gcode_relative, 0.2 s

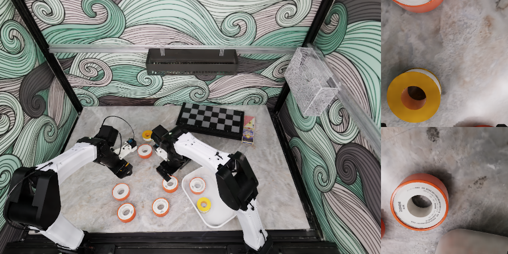R 291 -5 103, 5 4 -100, 72 -69 1, 91. L 323 224 73, 21 -17 -96, -65 -76 0, 83. Camera -131 -65 888, 64 0 -77, 0 -100 1

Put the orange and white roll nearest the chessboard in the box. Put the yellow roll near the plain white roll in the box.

T1 G91 G1 X-3.3 Y7.2 Z-7.3 A-0.3 B0.4 C2.6 S91.9
T2 G91 G1 X4.1 Y10.6 Z-1.9 A-0.4 B-0.6 C0.4 S83.1
